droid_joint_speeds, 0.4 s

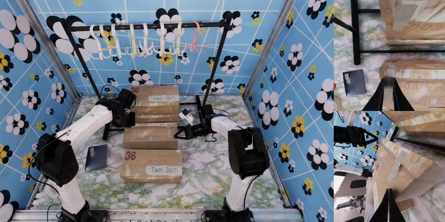R joints 10 107 69 -37 -66 -11, 336 -93 137, -5 92 -40, 47 -33 -82, 0. L joints -25 104 92 -57 -10 -26, 393 152 162, 37 1 -93, 3 -100 0, 17. Camera -118 -51 879, 64 1 -77, 0 -100 -1

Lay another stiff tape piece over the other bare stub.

[0.00, 0.00, 0.00, 0.00, 0.00, 0.00, 1.00, 0.00, 0.02, -0.06, 0.09, 0.00, 0.00, 0.86]
